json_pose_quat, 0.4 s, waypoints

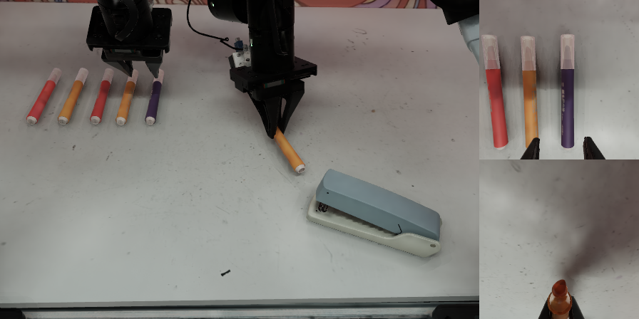R 292 -63 31, -28 -10 -95, 41 -91 -2, 14. L 370 131 75, 33 1 -94, 0 -100 -2, 32. Camera -142 9 411, 70 -4 -71, -2 -100 3
{"right": {"position": [0.292, -0.063, 0.031], "rotation": [0.020, 0.966, 0.208, -0.150], "gripper": 0.014}, "left": {"position": [0.370, 0.131, 0.075], "rotation": [0.007, -0.986, 0.003, -0.167], "gripper": 0.032}}

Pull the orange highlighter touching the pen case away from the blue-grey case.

{"right": {"position": [0.301, -0.051, 0.042], "rotation": [-0.016, 0.985, 0.008, -0.171], "gripper": 0.000}, "left": {"position": [0.370, 0.129, 0.074], "rotation": [0.009, -0.986, 0.003, -0.167], "gripper": 0.033}}
